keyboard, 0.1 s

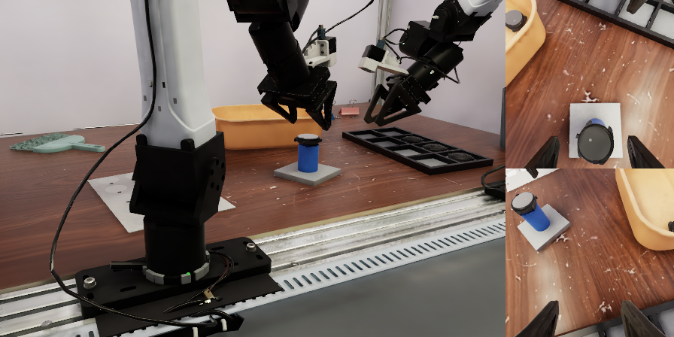R 239 192 885, -73 66 -16, -8 14 99, 57. L 94 166 766, 38 81 45, 75 1 -66, 63. Camera 266, 0 32 95, 100 0 0

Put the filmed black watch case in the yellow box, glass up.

R> d9 r1 w8 e2 l3 x9 L> f4 k1
